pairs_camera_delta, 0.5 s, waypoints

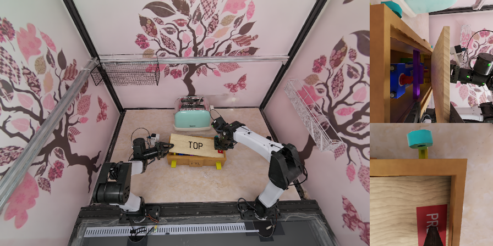R 212 148 884, 1 48 88, 100 3 -3, 0. L -79 139 856, 90 -22 38, 16 -63 -76, 27. Camera 888, -1 -64 -77

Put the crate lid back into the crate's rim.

R: position x=+0 y=+0 z=+0 rotation rx=-0.1 ry=+0.0 rz=+0.0 | L: position x=-26 y=+6 z=-19 rotation rx=+0.6 ry=+0.7 rz=+1.0 grip=+1
